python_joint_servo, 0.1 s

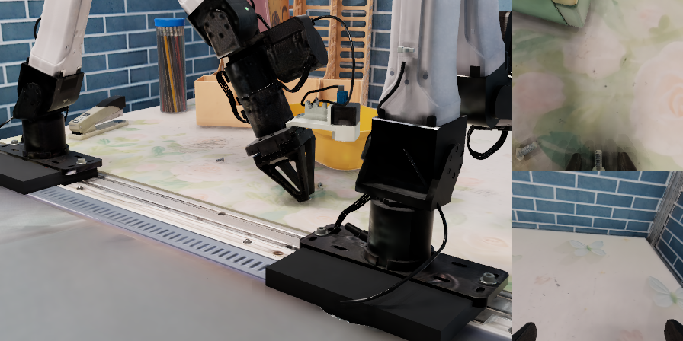R joints -2 88 13 65 4 -8, 367 -331 123, 98 -11 -19, -8 -99 15, 94. L joints -71 110 61 -16 -1 0, 136 -95 16, 15 -41 -90, -95 -32 -1, 24. Camera -539 -562 296, 74 60 -30, 63 -78 0
right.servo_j([-0.034, 1.540, 0.220, 1.135, 0.071, -0.135])
right.gripper.move(0.094)
left.servo_j([-1.242, 1.919, 1.073, -0.275, -0.015, -0.005])
left.gripper.move(0.024)

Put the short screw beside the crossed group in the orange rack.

left.servo_j([-1.239, 1.924, 1.075, -0.272, -0.006, 0.000])
left.gripper.move(0.025)
